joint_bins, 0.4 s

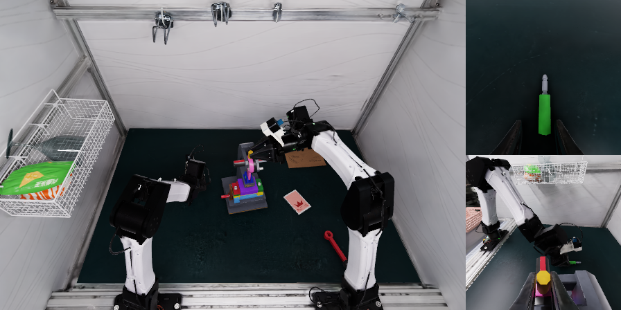R joints 17 118 110 -54 -77 -61, 383 -18 281, -18 96 -19, 98 18 -2, 16. L joints -19 113 58 7 -19 -19, 458 209 14, 68 11 -72, 14 -99 -1, 39. Camera -121 56 877, 64 -1 -77, -1 -100 1

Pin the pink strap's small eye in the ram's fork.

128 128 128 128 128 128 41 128 128 128 127 127 127 109
